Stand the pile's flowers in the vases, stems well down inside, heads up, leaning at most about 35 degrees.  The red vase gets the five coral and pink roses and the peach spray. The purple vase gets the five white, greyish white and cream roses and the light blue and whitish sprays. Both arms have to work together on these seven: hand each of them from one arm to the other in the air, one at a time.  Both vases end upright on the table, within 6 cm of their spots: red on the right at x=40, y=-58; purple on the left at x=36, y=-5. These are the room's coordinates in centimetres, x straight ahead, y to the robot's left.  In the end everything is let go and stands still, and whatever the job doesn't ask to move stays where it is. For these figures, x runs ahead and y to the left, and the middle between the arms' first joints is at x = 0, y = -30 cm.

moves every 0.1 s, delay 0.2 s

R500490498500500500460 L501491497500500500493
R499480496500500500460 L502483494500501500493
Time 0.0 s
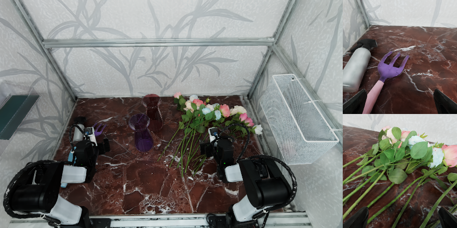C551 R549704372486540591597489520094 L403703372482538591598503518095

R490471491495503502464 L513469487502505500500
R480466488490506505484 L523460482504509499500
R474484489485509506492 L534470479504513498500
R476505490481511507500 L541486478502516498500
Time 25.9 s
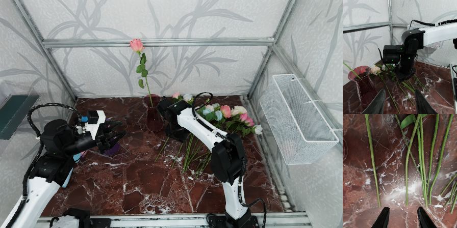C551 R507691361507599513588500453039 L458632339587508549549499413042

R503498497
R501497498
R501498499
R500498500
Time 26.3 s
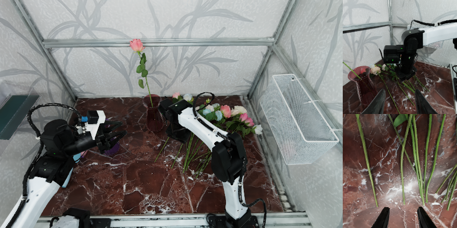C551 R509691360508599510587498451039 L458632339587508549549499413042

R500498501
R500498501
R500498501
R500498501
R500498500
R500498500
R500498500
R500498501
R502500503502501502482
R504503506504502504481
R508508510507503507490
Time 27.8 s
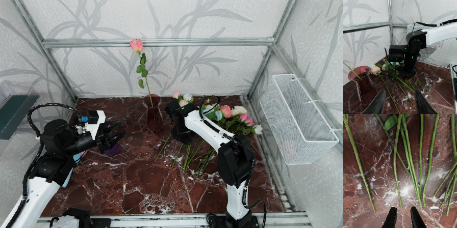C551 R515694360504599515584505446021 L458632339587508549549499413042

R505512534519506517500
R499512535518504515500
R496513534517503513500
R492514531513501510500
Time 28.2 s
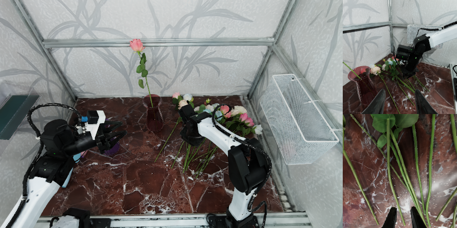C551 R522700364494597525577520440021 L458632339587508549549499413042

R490513527510499507500
R488513525508499505500
R488519520505498503500
R491527516
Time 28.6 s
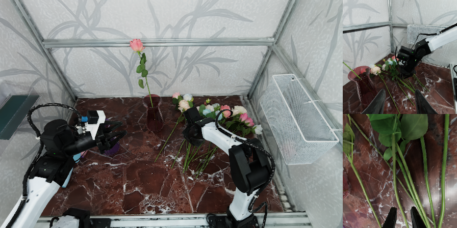C551 R522704371487593535573533440021 L458632339587508549549499413042

R492530514
R492528514
R493527514
R494525513
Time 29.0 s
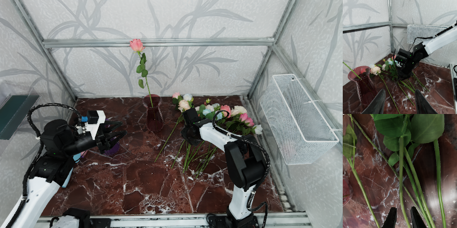C551 R520710374486592537572535441021 L458632339587508549549499413042

R494522511
R495517509
R496513507
R496511505500498500478
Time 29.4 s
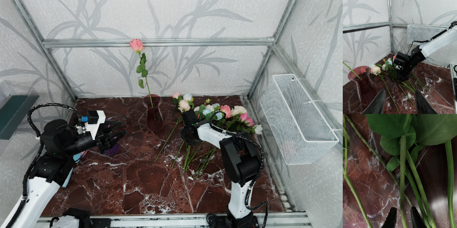C551 R519714376485592537572536441021 L458632339587508549549499413042

R497511504500498500479
R497511504500498500493
R498510504
R498510502
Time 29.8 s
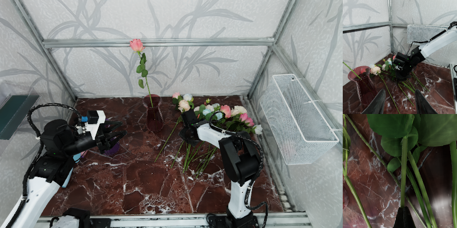C551 R519714377485591538572536441001 L458632339587508549549499413042

R499510501
R499501499500500498500
R499491499502500497500
R498472497507500495499
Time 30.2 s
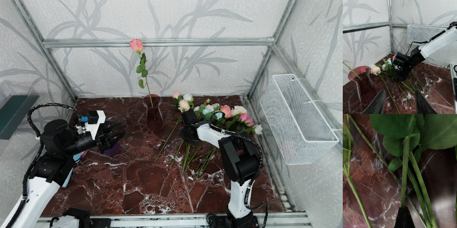C551 R518715378484591539573537443001 L458632339587508549549499413042

R499452497512501492499
R498431495518500490500
R497416494522500490500
R495419493525497492500
R494428491526495492500
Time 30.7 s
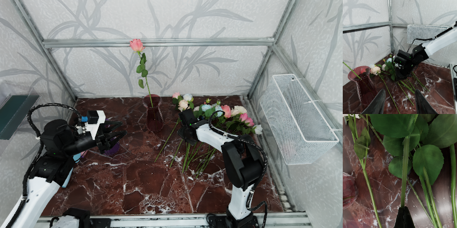C551 R516702377489586549576540449000 L458632339587508549549499413042

R490442489525491494500
R487451489525489496500
R484453492526488498500
R481450494527487499500
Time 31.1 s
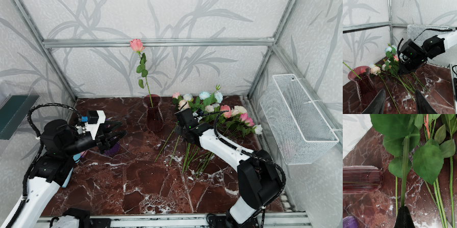C551 R513687373487576564581545463000 L458632339587508549549499413042

R478446495529486501500
R477443494530486502500
R477443493530486502500
R477441493530485503500
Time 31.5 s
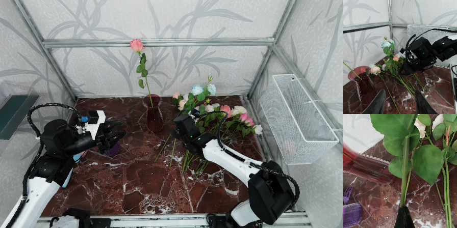C551 R506678368476561576586549488000 L458632339587508549549499413042

R476440492530485503500
R476440490530485504500
R474440487529484505500
R474439486529483505500
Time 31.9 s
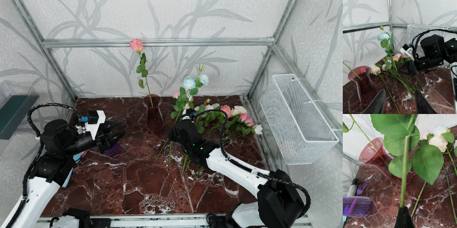C551 R501669366466546582587549509000 L458632339587508549549499413042

R474438485529483505500
R474438483530482505500
R473438481529481505500
R474439480529481506500
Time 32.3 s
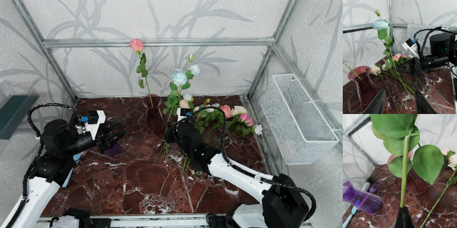C551 R493658363450525583582544536000 L458632339587508549549499413042

R475437478529481506500
R475439476529481506500
R477443477527483506500
R479448478525484505500
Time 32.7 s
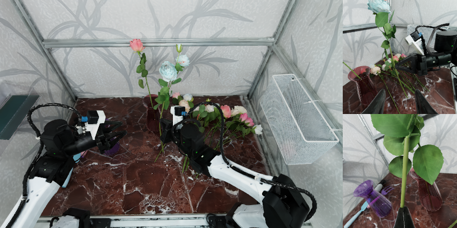C551 R486647360437507577574535558000 L458632339587508549549499413042

R483456481521487505500
R486462484517489505500
R490467487513492505500
R494470489510495505500
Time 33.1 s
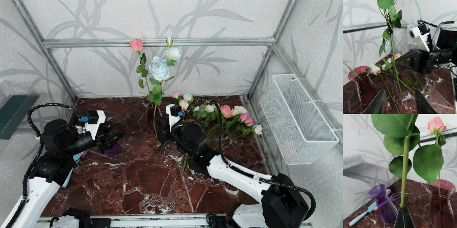C551 R482641357428496570566526570000 L458632339587508549549499413042

R496472491508497505500
R498473492507498505500
R498474492506498505500
R498474492506498505500
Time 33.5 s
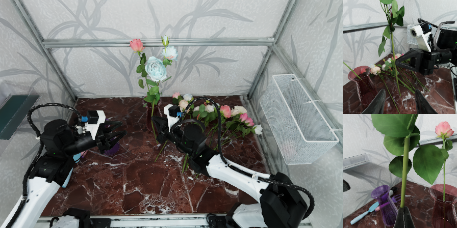C551 R480639356426493567564522574000 L458632339587508549549499413042

R498475493506498505500
R500479495505499504500
R502486496503499503500
R502492497
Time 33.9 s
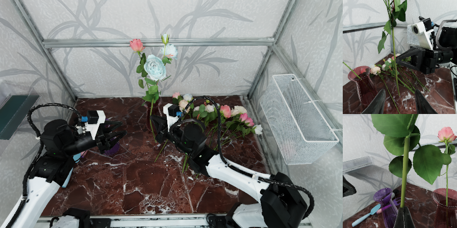C551 R479635355425488565562521576000 L458632339587508549549499413042

R501496498
hold
hold
R500502501
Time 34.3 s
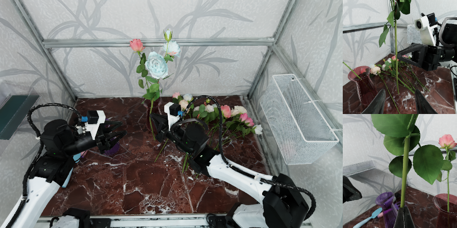C551 R480632354425485564561521576000 L458632339587508549549499413042

R500502501
R500502501
R500502501
R500502501
R500502501
R500502501
R500502501
R500502501 L506496503499500501487
R500502501 L511492507499500502487
R500503501 L520483514498500503493
R500502501 L525476519497499504500
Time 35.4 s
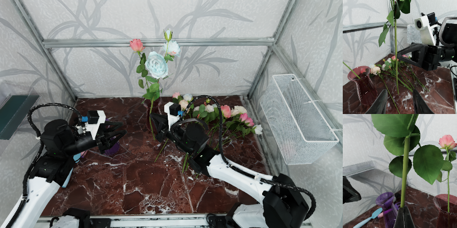C551 R480632354425485564561521577000 L459632339587509549549498413033

R500502501 L519480516498498504500
R500502501 L519482517497497504500
L521485519496497505500
L527481521496498506500
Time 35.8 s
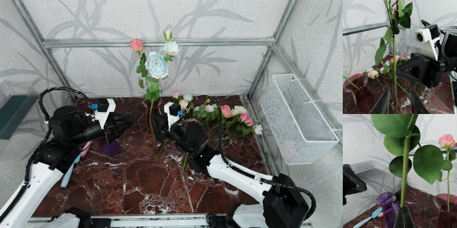C551 R480632354425486564561521576000 L466625343587512547548498412030

L530485524497498505500
L531491524497498505500
L524498519497498505500
L523502517498498504500
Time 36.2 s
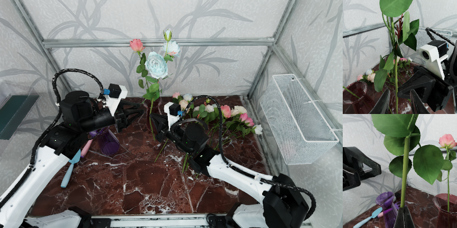C551 R480632354425486564561521576000 L476618350587516547548497412030

L522504515499498503500
L521503513
L518502512
L510499509501498500470
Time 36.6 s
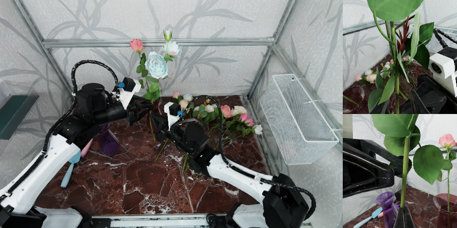C551 R479632354425486564561521577000 L484619355586521547548496413030

L505494506502499499470
L503491503503499498489
L504491501503501498500
L504491501502501498500
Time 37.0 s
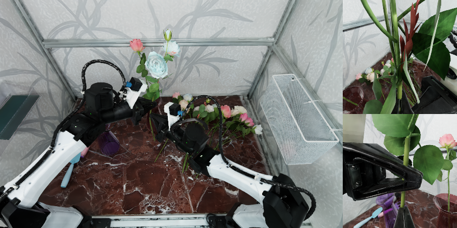C551 R479632354424486564561521577001 L486621357584523548550496414002

L504491501502501498500
R500501500500501500535 L504491501502501498499
R500501500500500500535 L503491501502500498499
R500501499500500500523 L502493500
L500498500
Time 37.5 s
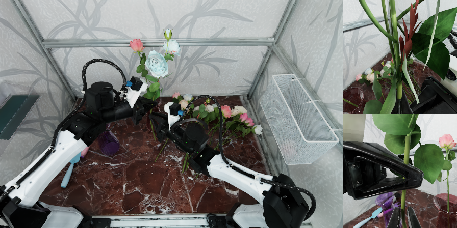C551 R480632354425486564561521576023 L486620357585522548550497414001

hold
L499502500
R506504493 L499502500
R513507488 L499502500
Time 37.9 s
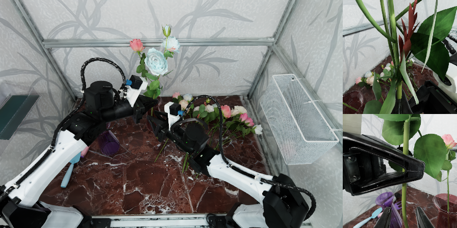C551 R480632354425486564561521576034 L487619357585520548550497413001

R525513481499501500505 L497501501500499501499
R534513476498502500505 L494499501500498501499
R535511478498502500500 L492498501500497501499
R537516490492505499500 L485494503500493500499
R538526504485509496500 L478490503500490500499
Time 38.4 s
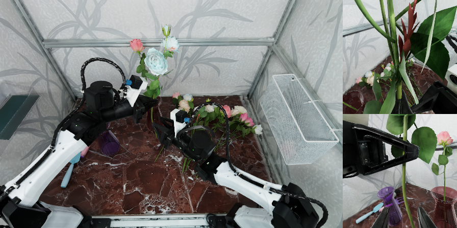C551 R486635348425486564561521576039 L487619358585520549550497414001

R530530509483509495500 L478489501500491500499
R528535513480510494500 L468483503500487500499
R530539517477512494500 L461479505500483501499
R526533515481511495500 L466482505499485501499
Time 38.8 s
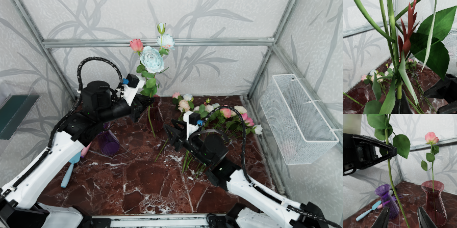C551 R497637347429493570566527570039 L483617359581520555557498418001

R527526514482511496500 L463481504499484501499
R527519513483511497500 L460483505498482501499
R528514514484511498500 L459486506498481501499
R529514514484512498500 L456484506498480501499
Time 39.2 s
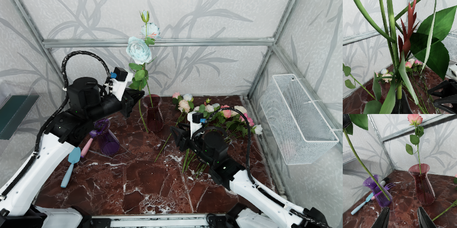C551 R503647351435509576573534559039 L474610361573519566567498426001

R530516513483512497500 L454483506498479501499
R529517513484511497500 L455483506498480501499
R530520514482512496500 L454483505498479501499
R531524515480513496500 L454485505497479501499
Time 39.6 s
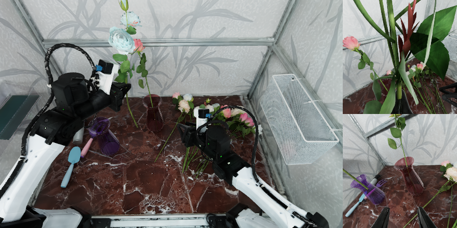C551 R512650356445523580580541543039 L461603364557519580582499442001

R526521511483511497500 L461490504497483501499
R530522512481512496500 L463493505497483502499
R533525513479513496500 L464497508496483502499
R538526517477515495500 L466498508495483502499
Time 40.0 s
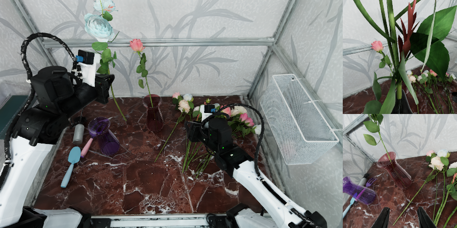C551 R518655360454536581585543529039 L451596365544517588590499456001

R539529515476515495500 L467498508496484502499
R539530513475515495500 L474502506495488502499
R540530512475515495500 L479505505495490502499
R540529511475515495500 L486507504496493501499
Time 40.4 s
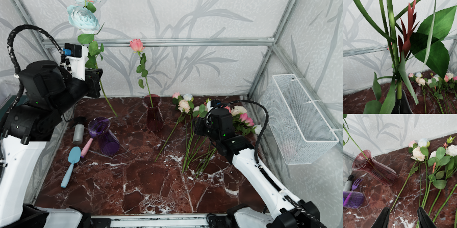C551 R528661367467554577590543508039 L442592367531517594595499469001

R540529510474515495500 L491509503496496501499
R540529509474516495500 L493509502496497501499
R541529508474516495500 L494509502496498501499
R542530506474516494500 L495508502497498501499
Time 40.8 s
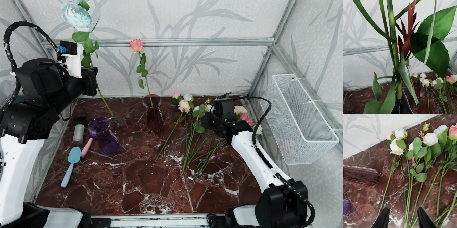C551 R539669374480572567591539486039 L439591368526518595597499474001

R542530505474516494500 L495507502497498501499
R542529504473516494500 L496505502
R542528503473516494500 L497504501
R531521496479512495500 L499502501
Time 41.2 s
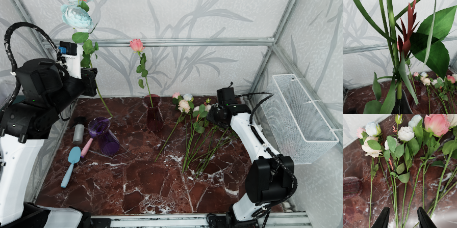C551 R551677382493587549588528462039 L438592368524521595597499475001

R529520492480511495500
R526518490480510495500
R528516496482511495500
R524515492485509496500
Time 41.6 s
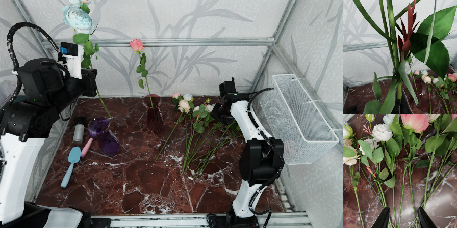C551 R558682386500594534584518450039 L438593368524522595597499476001

R521514487485508496500
R518510488486507496500
R518509493487506496500
R518511491488506497500
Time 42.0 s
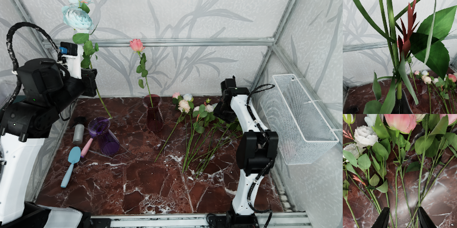C551 R563685387503597525582512443039 L438593368524522595597499476001

R518512488488506497500
R517510488488506497500
R516508490489506497500
R515509491489505497500
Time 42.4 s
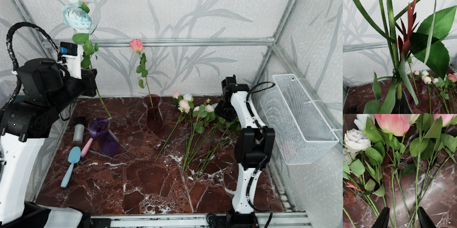C551 R566687389506598519579507439039 L438593368523522595597499476001

R513509488490504497500
R512507486491504497500
R510505486492503497500
R509504487493503497500
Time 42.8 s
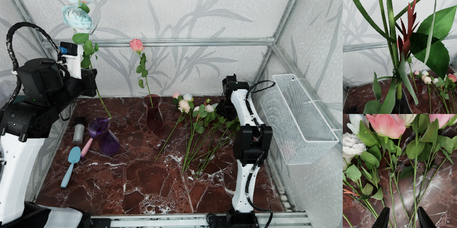C551 R567688390507599515578504437039 L438593368523522595597499476001

R509504488494503498500
R509505488494502498500
R508505490494502498500
R506504493496501498500
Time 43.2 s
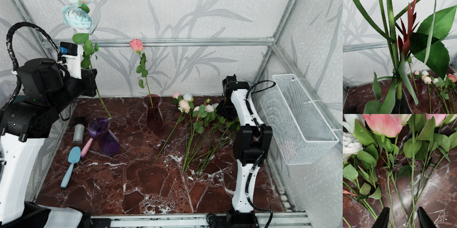C551 R568688388508599513577502436039 L438593368523522595597499476001

R502503496
hold
hold
hold
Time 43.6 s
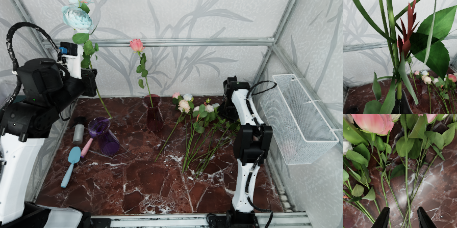C551 R570689387510599509576499435039 L438593368523522595597499476001

hold
R497505496499499501478 L497500500501497500499
R495511493498498502478 L494501500501494500499
R492521486496495504488 L489503501500489500499
R489524484496493506500 L485505501500486500499
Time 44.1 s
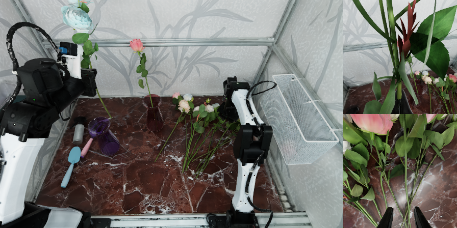C551 R570690386510599508576497435024 L437593368522522595597499478001

R486524484498491507500 L481508501499481500499
R485522486500490508500 L476509501499476501499
R487519492502491507500 L472509500499473501499
R489517498504492506500 L468510501499471501499
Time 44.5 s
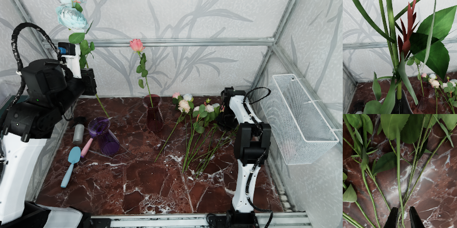C551 R568704377506600495579493439018 L433594369506521598600500494001

R491514504505494505500 L466513503498469501499
R492512506506495504500 L467516504497468501499
R494511507506497504500 L469516503497469501499
R494512507505497503500 L469514500497471501499
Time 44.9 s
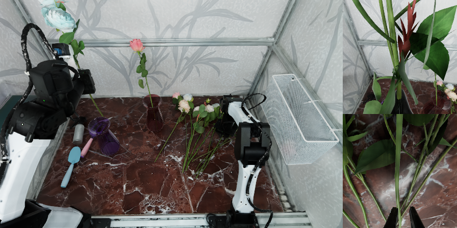C551 R567711375503600494582494443018 L426594370483520596598499518001

R494513506505497503500 L472518496498474501499
R494515506504497503500 L475525494499478501499
R495515504503498503500 L483538494498485502499
R495513505503498503500 L490547495498491502499
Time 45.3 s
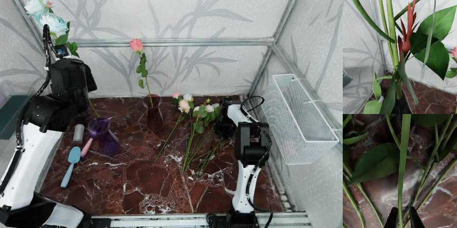C551 R567716375502600497582496443018 L417599372456521587589499545001

R495510504502497502500 L493544493500495500499
R495508502501497502500 L494537492504497498499
R495507501500497502500 L495520493505498498499
R495507499500498502500 L495521494506498497499
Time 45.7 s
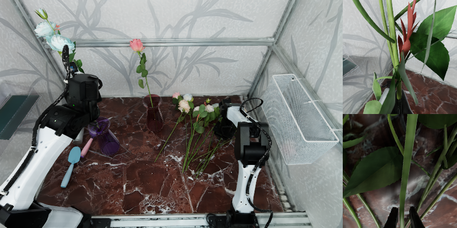C551 R567717376502600499582497443018 L415615371450525583586505551001

R495506499499498502500 L494525495507498496499
R496506498499498502500 L494526494505498497499
R496505499499498502500 L493529494505498496499
R497504499 L491530494507498494499
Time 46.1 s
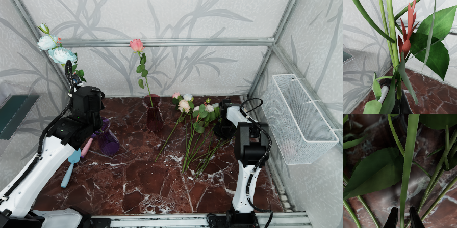C551 R567718376502600499582498443018 L415625370450523583586501551001

R498502500 L490528493506498495499
R499501500500499501482 L490530493507498494499
R499500500500500501482 L492529494509499492499
R500500500500500500495 L494525494507500493499
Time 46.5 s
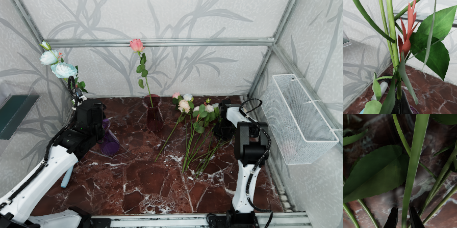C551 R566719376500600498583499445005 L413636369449521583585496553001

L494523495507500493499
L496518496507500494499
L496521494506500494499
L497517495504500496499
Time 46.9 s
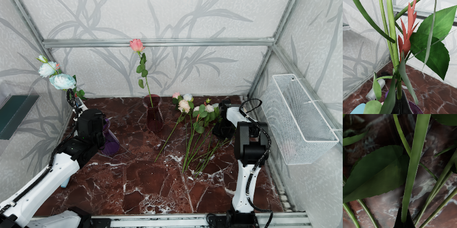C551 R566719376500600499583499445001 L411644368449520584584488553001

L497513495504500496499
L496511495504500496499
L496513495503500497499
L496513495502500497499
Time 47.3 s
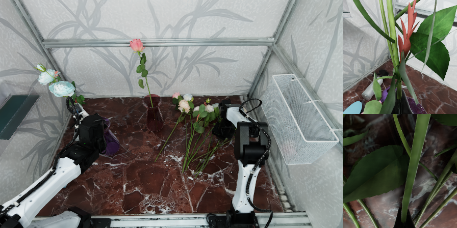C551 R566719376500600499583499445001 L411649367449518584583482553001

L497513495
L497513495501501498499
L497514495501500498499
L497512495
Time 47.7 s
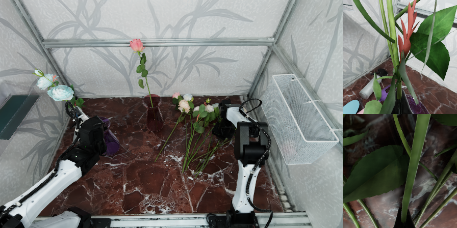C551 R566719376500600499583499445001 L410651366449517585582478553001

L498508496
L498506496
L498507496
L497507496
